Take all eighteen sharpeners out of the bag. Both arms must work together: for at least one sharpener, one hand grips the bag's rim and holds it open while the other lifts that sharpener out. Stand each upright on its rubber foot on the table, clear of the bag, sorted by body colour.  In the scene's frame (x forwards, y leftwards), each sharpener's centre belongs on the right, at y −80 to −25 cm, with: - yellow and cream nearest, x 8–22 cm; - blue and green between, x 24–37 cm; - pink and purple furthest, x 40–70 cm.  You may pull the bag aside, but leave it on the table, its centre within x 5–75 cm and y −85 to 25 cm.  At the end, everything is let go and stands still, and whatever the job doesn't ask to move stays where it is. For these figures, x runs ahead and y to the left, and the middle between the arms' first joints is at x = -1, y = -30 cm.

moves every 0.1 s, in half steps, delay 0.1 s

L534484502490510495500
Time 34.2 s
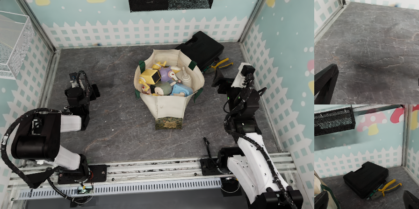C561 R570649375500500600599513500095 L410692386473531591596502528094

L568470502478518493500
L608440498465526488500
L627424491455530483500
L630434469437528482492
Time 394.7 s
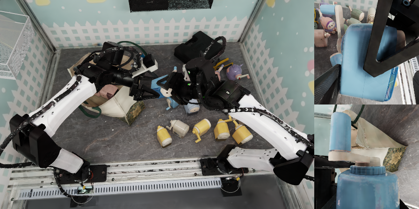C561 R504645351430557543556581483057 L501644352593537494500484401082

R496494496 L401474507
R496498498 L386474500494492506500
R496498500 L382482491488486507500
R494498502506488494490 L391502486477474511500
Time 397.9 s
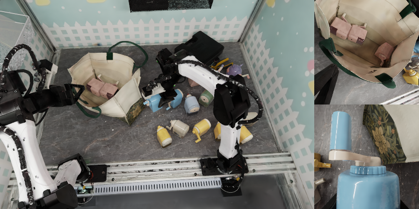C561 R501691360457588477447496585057 L425642347539556573591464479094

R505564478490496493490
R505546476486498493490
R507534474484498491490
R508524472482498491490
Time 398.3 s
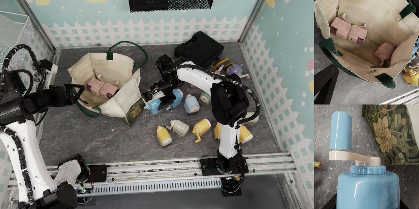C561 R500698361457588479445492583057 L425642347539556573591464479094

R510522468481500489490
R512522467481500489490
R512522467481500489490
R512518467481500489490
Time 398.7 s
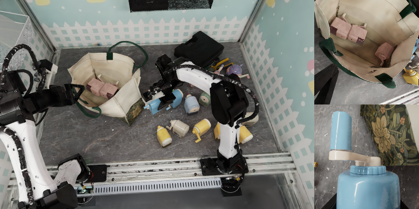C561 R500699362456588480444491583057 L425642347539556573591464479094

R512512469482500491490
R509504476486502493490
R507498484492502496490
R502498492
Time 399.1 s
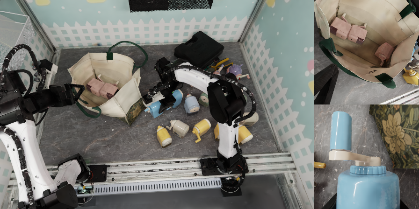C561 R501701358461588474444500583057 L425642347539556573591464479094

R500498496
hold
hold
hold
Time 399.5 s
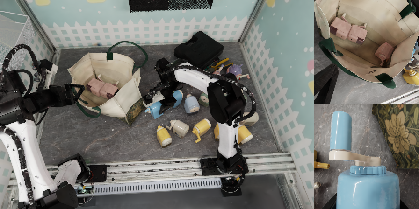C561 R502701357461588472444502583057 L425642347539556573591464479094

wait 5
R502512502
R504528504504500504490
R504536504
R502536508506500504490
R493526514506500504490
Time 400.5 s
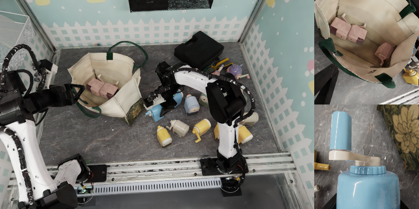C561 R503706356462588471444503583057 L425642347540556573591463479094

R493526516506500504490
R495520514
R498518508
R498512506
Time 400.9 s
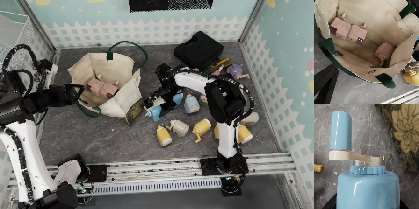C561 R502708357460588473444500583057 L425642347540556573591463479094

R500512506
R502512506502498500522
R504512506500500500522
R502510504500500498520
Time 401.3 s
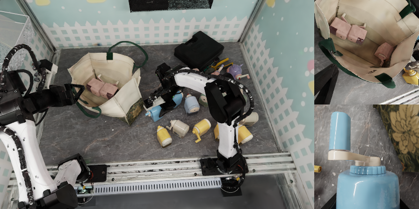C561 R501708357459587473444499583067 L425642347540556573591463479094

R504510502
R506506502
R504504502
R504502502
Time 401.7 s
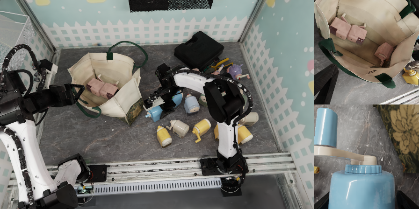C561 R501709357459587473444500583078 L425642347540556573591463479094

R516474509
R525446517
R539398526
R542356530
R535382514
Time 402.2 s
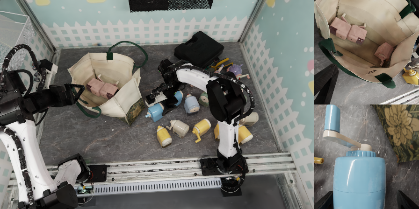C561 R504703361459587473445500584078 L425642347540556573591463479094

R527422491
R519460475498496496500
R513472481
R507472490
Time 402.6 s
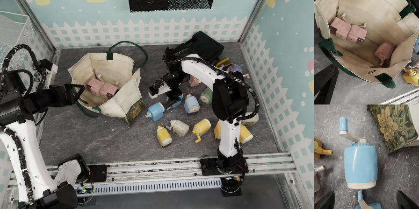C561 R507694363459587472445501584078 L425642347540556573591463479094

R504472492
R502474494
R502480498
R498488502
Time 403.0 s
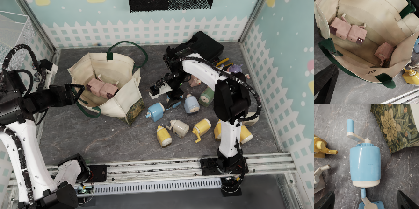C561 R509691362460587473445501583078 L425642347540556573591463479094

R498496502
R496500504
R496502502
R498502502
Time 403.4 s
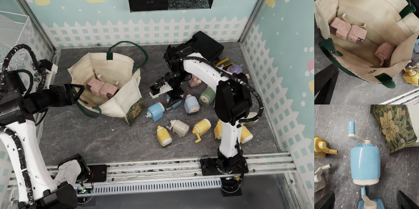C561 R509690362459588474445499583078 L425642347540556573591463479094

R498504502
R500504502
R500504502
R500504502
R500504502
R500504502
R492474502498510502500 L508504502500510508500
R486444503496520502500 L514506507501520518500
R476428501494536506500 L519510511502532530500
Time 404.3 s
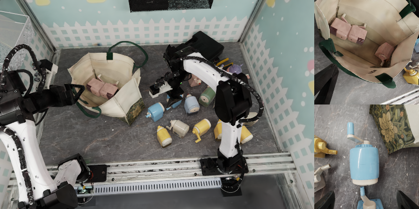C561 R508688362459588475446499584078 L425642347540556572591465477094

R470426494490550507500 L521516513502538540500
R465424486483562513500 L521526517499544548500
R455414487483570519500 L519532517499550552500
R449408487479576523505 L517538523499552554500
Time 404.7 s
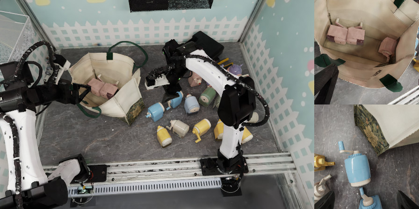C561 R504678363452586483465499594078 L430644352546562563588480456094

R447404489476580527505 L515542525501554556500
R447400489476580529506 L514554531499558556500
R448398491478582529500 L510560537499558556500
R454406497480582527505 L503572546497560556500
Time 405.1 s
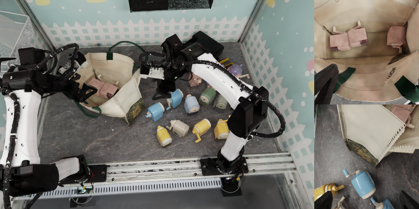C561 R496663359440580496500505600085 L434649359547573550573500431094

R462418504481586525500 L499580554495560554500
R473436513483584525505 L491590562495562554500
R479448519483580525500 L484596565495562554500
R485456523487572525505 L481594559499564554500
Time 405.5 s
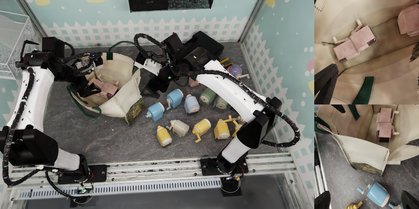C561 R490652355435575512534515593090 L436662370541585534546513412094

R486458527489564525500 L481586557501566552500
R491470526495546520500 L481576551505568550500
R495476524499530516500 L481570549505568550500
R495480520503518512500 L484566541505568548500
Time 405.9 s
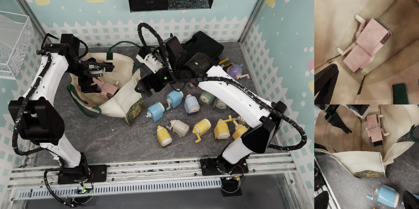C561 R488648356435572524556524579094 L436676381530593522511520403094

R497484516505512510500 L484564539505568546500
R495482512508508508500 L486562533504564542500
R495482512508506508500 L488562529502558540500
R496482508508504508500 L491560522500544532500
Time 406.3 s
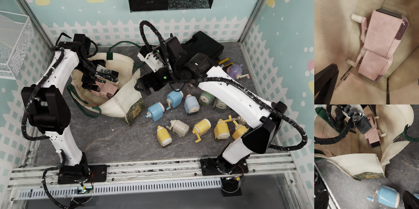C561 R488648358435571527560526576094 L436686388518597518475522406094

R496486506506502506500 L493558514499534526500
R498492504 L490540505497520518500
R498498502 L490530493495510514500
R498502500 L493526488491504510500
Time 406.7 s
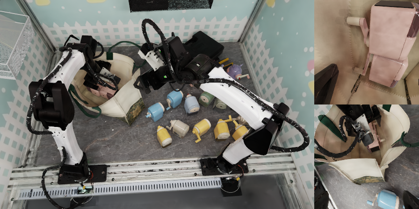C561 R487646359433568530560525576094 L436691392512597519457522412094

L493524488492502508500
L493522486492500508500
L495522486492500508500
L495520488492498506500
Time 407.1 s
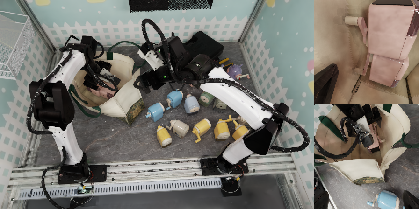C561 R487646359433568530560525576094 L436692392511598518455521413094

L495516490492498504500
L494510492494498502500
L496506494
L498502496
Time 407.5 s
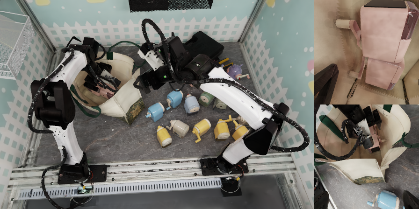C561 R487646359433568530560525576094 L436694391509598516455518413094

L500498496
L500494498
L500494498
L502494498
L502494498
L502494498
L502494498
L502494498
L502494498
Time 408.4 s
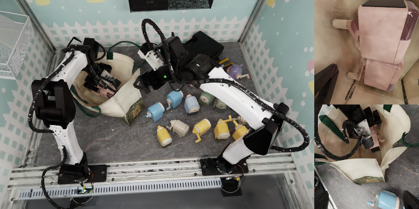C561 R487646359433568530560525576094 L435695391508599515455517412094

L502494500
L502494500
L502494500
L514524499
L526552495502504498500
L524570499
L523568513504504498500
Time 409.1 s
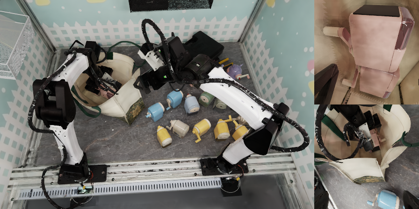C561 R487646359433568530560525576094 L437700389508599512455515412094

L515554527508500498500
L511554527508500498500
L509548517
L507538510
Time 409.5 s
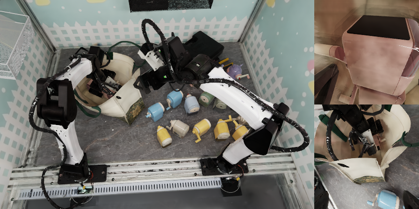C561 R487646359433568530560525576094 L438706390509598515455518413094

L507526510500502500460
L506522506500502500460
L506522502498502500460
L506522502496502500460
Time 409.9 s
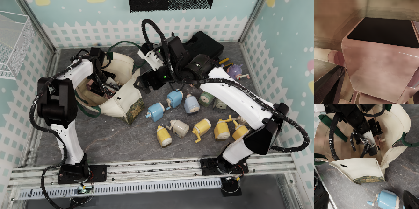C561 R487646359433568530560525576094 L438707391509598516455519413078

L504522500496502500460
L504522500
L504522500
L504522500
L504522500
L504522500
L504522500
L504522502
L504520502
L504522500
L504522500
L504522500
L504522500
L504522500
L504516500498500500514
L502510500498500500514
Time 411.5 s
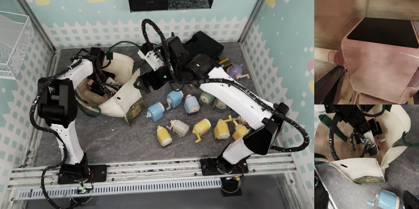C561 R487646359433568530560525576094 L438707391509598516455519413078

L504520502498500500512
L504524500
L502516502
L502510500
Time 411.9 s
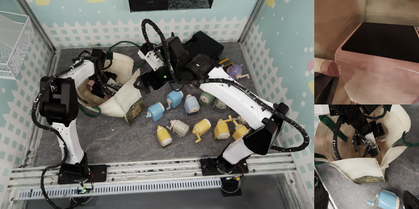C561 R487646359433568530560525576094 L439710391509598515454518413090

L502504502500500500460
L500504502500500500460
L498502502500500502460
L498502502500500500460
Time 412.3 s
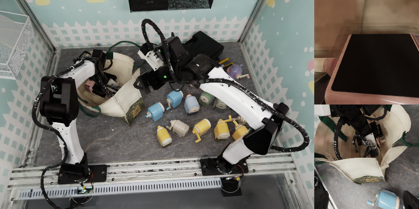C561 R487646359433568530560525576094 L439711391509598515454518413077

L498502502500500500460
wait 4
R487472519505500514500 L500480502
R474444537511500527500 L502458502
R461404558518498543500 L512422499504492494490
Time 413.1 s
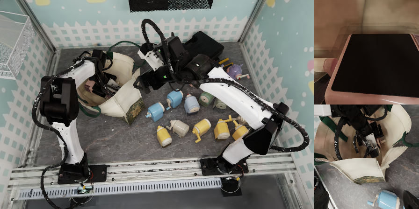C561 R486646359432567530559526576094 L439711391509598515454517413077

R454368574525496557500 L522386495509484488490
R460330578534494568500 L541352482513472477490
R466306572542490572500 L558320471520462467490
R481292561548486573500 L569302456523454455490
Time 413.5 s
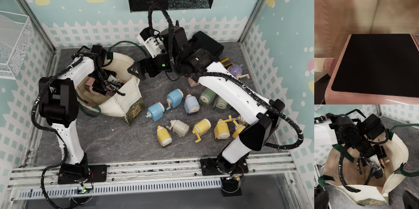C561 R481634369419548534552532579094 L442702391512598516462519409077

R493286554552482571500 L573302444521448449490
R514288537558480567495 L566314430515444443490
R529288522565476564495 L559330419509442438490
R548298499573474558494 L541346410504442434490
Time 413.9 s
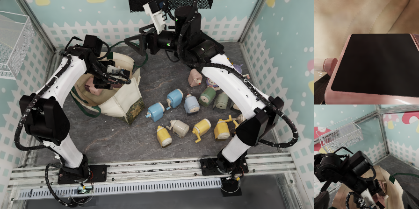C561 R480609379407513535538529588091 L451675384528591531490535407077

R563304481579474553500 L529358407500442432490
R582328459584476541500 L515370411498442430490
R593348441588478531500 L505378414498442430490
R611396418585484515495 L490392419498442432490
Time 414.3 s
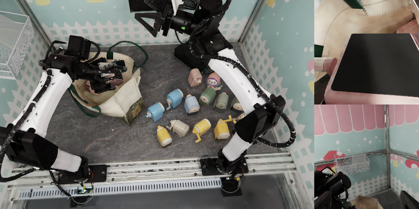C561 R489587381405482525524505597087 L454657370543580541527532409077

R624434397582490505495 L476400429500440432490
R619500386554500493494 L463412440502438434490
R605538382533508488500 L455420449504436436490
R582574392511514485500 L446432461507436440490
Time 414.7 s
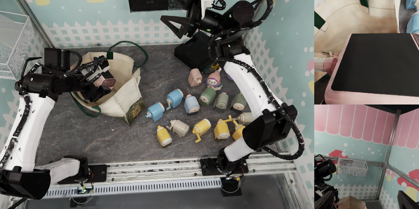C561 R507585373404475516521479595080 L448648358549569553562515423077

R567596416497518486500 L440442469511436445490
R559616441487524487495 L435452480515436447490
R557632455479526487495 L434456490519436449490
R560634459483528489500 L435456510523436449490
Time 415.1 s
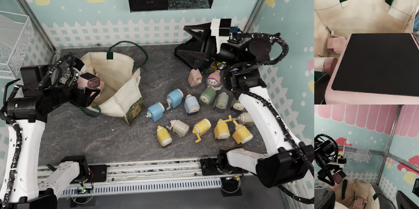C561 R518602357404483523526479594076 L436646352542559569587495452077

R564626458488532491500 L439452525525438451490
R569620454502536494500 L447442549531440448490
R569614450514538495500 L450434569535442446490
R542580468526536495500 L475420591541448440490
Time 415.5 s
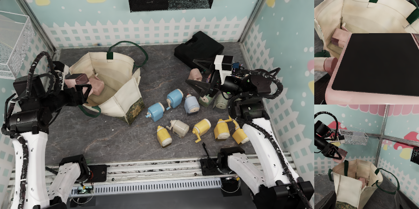C561 R528625349408490537538484591075 L428649355531550581594472481077

R515546487534534496500 L494402608546454436490
R502508502530524498500 L536386612550466429490
R505498512520520499500 L560376612552472425490
R513486513514518501500 L589372593551482421490
